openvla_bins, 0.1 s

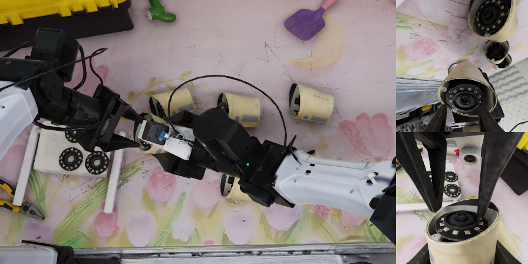R -62 12 798, -74 -18 64, 30 -95 7, 63. L -106 1 764, 72 29 63, 44 -89 -9, 40. Camera 861, -7 -33 -94

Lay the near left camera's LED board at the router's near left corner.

128 128 128 128 128 128 59 128 128 128 128 128 128 108
